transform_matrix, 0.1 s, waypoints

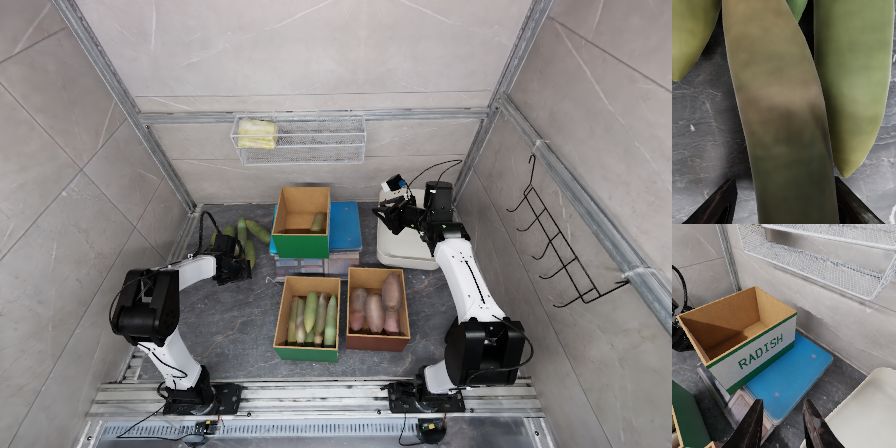R 425 -193 324, 64 67 -37, 72 -69 0, 30. L 385 287 19, 34 2 -94, 20 -98 5, 68. Camera -109 -72 913, 63 1 -78, -1 -100 -2
right matrix: 0.253 0.721 0.645 0.425 0.269 -0.693 0.669 -0.193 0.929 0.004 -0.369 0.324; gripper: 0.030
left matrix: 0.918 0.198 0.342 0.385 0.204 -0.979 0.018 0.287 0.339 0.053 -0.939 0.019; gripper: 0.068

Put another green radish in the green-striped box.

right matrix: 0.255 0.715 0.650 0.426 0.274 -0.699 0.661 -0.193 0.927 0.009 -0.374 0.325
left matrix: 0.912 0.206 0.354 0.392 0.216 -0.976 0.012 0.287 0.348 0.065 -0.935 0.020
